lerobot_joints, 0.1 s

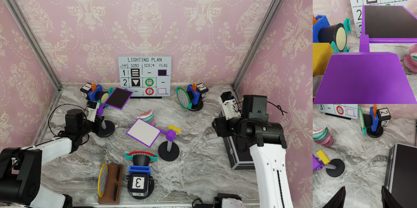R joints -6 60 73 -64 -14 -16, 265 -295 283, 62 17 -76, 25 -97 0, 55. L joints -5 87 37 20 15 7, 408 221 119, 81 -34 -48, -37 -93 3, 16. Camera -127 -39 879, 63 -1 -77, -1 -100 1
{"right_j1.pos": -6.5, "right_j2.pos": 60.0, "right_j3.pos": 73.5, "right_j4.pos": -63.9, "right_j5.pos": -13.8, "right_j6.pos": -15.7, "right_grip.pos": 58, "left_j1.pos": -5.0, "left_j2.pos": 87.1, "left_j3.pos": 37.3, "left_j4.pos": 20.1, "left_j5.pos": 15.2, "left_j6.pos": 6.7, "left_grip.pos": 17}

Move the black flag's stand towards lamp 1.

{"right_j1.pos": -6.5, "right_j2.pos": 60.0, "right_j3.pos": 73.5, "right_j4.pos": -63.9, "right_j5.pos": -13.8, "right_j6.pos": -15.7, "right_grip.pos": 59, "left_j1.pos": -5.1, "left_j2.pos": 85.8, "left_j3.pos": 37.1, "left_j4.pos": 24.0, "left_j5.pos": 15.4, "left_j6.pos": 6.8, "left_grip.pos": 0}
